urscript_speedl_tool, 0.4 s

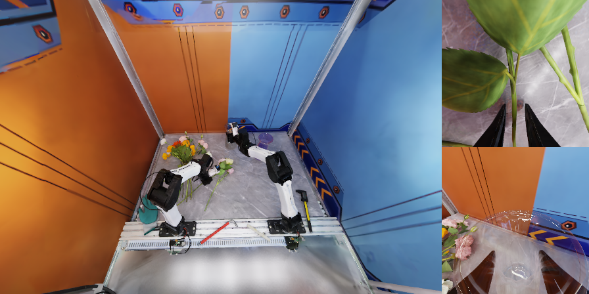R 71 709 735, -40 23 89, 91 -1 41, 69. L -96 857 411, 16 98 10, 54 -1 -84, 30. Camera 878, -1 77 64, 100 1 0

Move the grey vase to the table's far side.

speedl(in_tool([-0.047, -0.001, 0.007, 0.00, 0.01, 0.01]), a=5) # right
rq_move(180) # right
speedl(in_tool([0.000, 0.000, 0.000, 0.00, 0.00, 0.00]), a=5) # left
rq_move(177) # left
